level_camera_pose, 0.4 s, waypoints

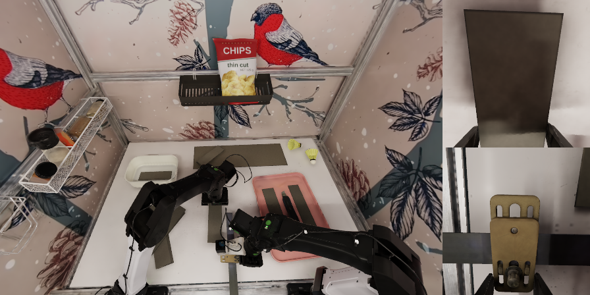R 66 750 173, -29 95 -9, -2 8 100, 33. L -33 777 390, -2 99 11, 100 2 3, 56. Camera 811, -1 73 68, 100 1 0
R516688293471595491498508600033 L492694347498599511600502503056

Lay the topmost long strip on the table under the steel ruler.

R516688293471595492498508600018 L494698346499600509600500503044
